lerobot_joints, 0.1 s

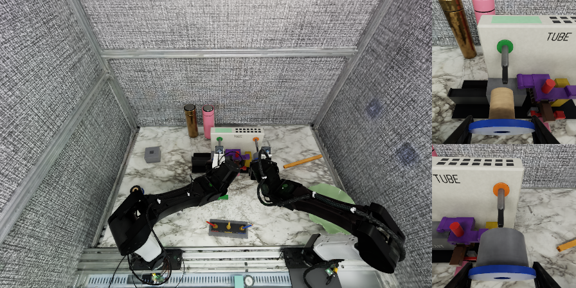R joints 44 77 45 -3 40 24, 341 -131 189, 90 -3 -43, -3 -100 1, 62. L joints -52 91 57 -4 -45 -28, 348 50 189, 91 -1 -42, -1 -100 0, 61. Camera -118 64 887, 63 0 -78, -1 -100 -1
{"right_j1.pos": 43.6, "right_j2.pos": 76.9, "right_j3.pos": 45.3, "right_j4.pos": -3.2, "right_j5.pos": 40.0, "right_j6.pos": 23.7, "right_grip.pos": 66, "left_j1.pos": -52.0, "left_j2.pos": 90.7, "left_j3.pos": 57.4, "left_j4.pos": -3.7, "left_j5.pos": -45.1, "left_j6.pos": -28.0, "left_grip.pos": 66}

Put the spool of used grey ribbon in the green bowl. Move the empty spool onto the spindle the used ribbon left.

{"right_j1.pos": 38.3, "right_j2.pos": 70.1, "right_j3.pos": 44.7, "right_j4.pos": -15.1, "right_j5.pos": 31.9, "right_j6.pos": 23.8, "right_grip.pos": 22, "left_j1.pos": -52.4, "left_j2.pos": 90.8, "left_j3.pos": 57.7, "left_j4.pos": -4.0, "left_j5.pos": -45.1, "left_j6.pos": -28.4, "left_grip.pos": 22}
